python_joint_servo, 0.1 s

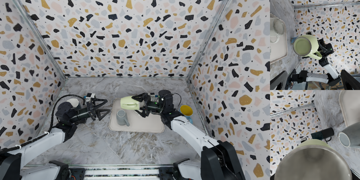R joints 18 77 45 11 -48 89, 319 -69 221, 37 89 -26, -33 -14 -93, 81. L joints -16 74 29 46 54 -89, 284 84 243, 36 -93 2, -2 1 100, 94. Camera -59 -55 792, 64 -2 -77, -1 -100 2
right.servo_j([0.313, 1.352, 0.783, 0.191, -0.830, 1.558])
right.gripper.move(0.081)
left.servo_j([-0.277, 1.290, 0.504, 0.800, 0.937, -1.559])
left.gripper.move(0.094)

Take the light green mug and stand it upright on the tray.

right.servo_j([0.326, 1.311, 0.899, -0.204, -0.726, 1.277])
right.gripper.move(0.040)
left.servo_j([-0.257, 1.202, 0.422, 0.739, 0.965, -1.554])
left.gripper.move(0.095)
